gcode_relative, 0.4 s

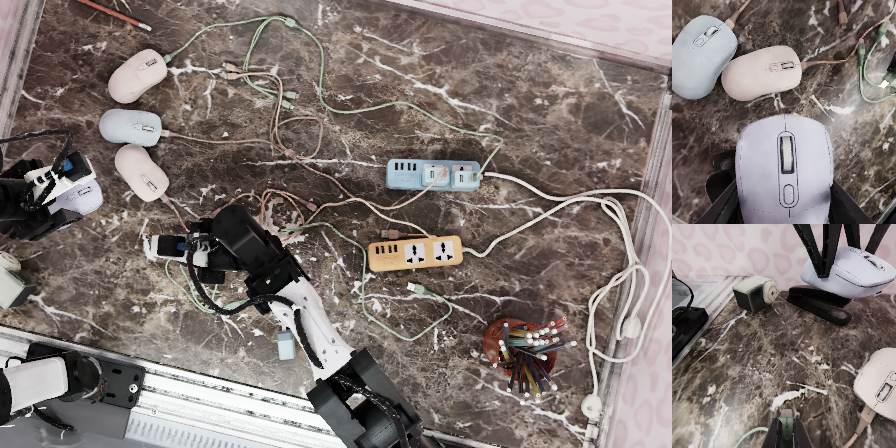R 246 201 80, -18 89 -42, 98 17 -5, 10. L 284 363 131, 14 -35 -93, -76 -64 13, 58. Camera 305 -52 1169, 4 0 -100, 24 -97 1

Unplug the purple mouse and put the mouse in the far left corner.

T1 G91 G1 X-11.9 Y2.2 Z-12.1 A-2.7 B0.0 C-5.6 S0.0
T2 G91 G1 X39.0 Y24.1 Z-2.8 A0.7 B1.2 C11.8 S17.8
